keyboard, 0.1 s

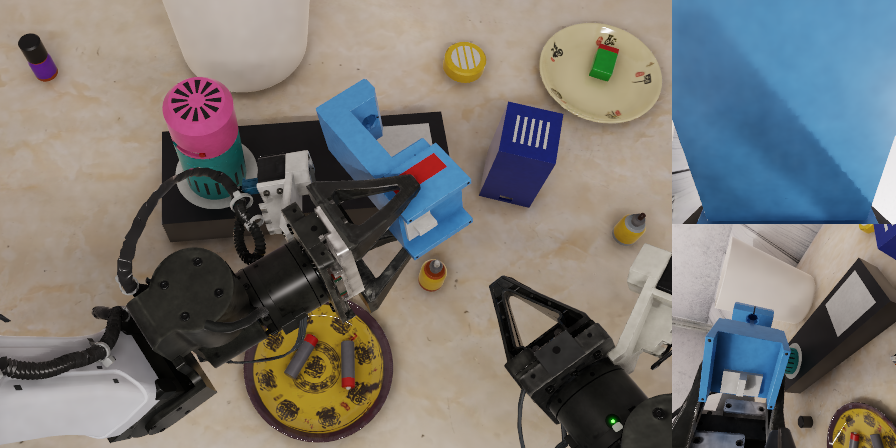R 141 519 179, -45 27 85, 44 89 -5, 0. L 65 521 247, 85 -11 51, -20 -97 12, 64. Camera 745, 2 91 42, 100 -2 0

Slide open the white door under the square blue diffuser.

R> a4 r1 j1 L> x41
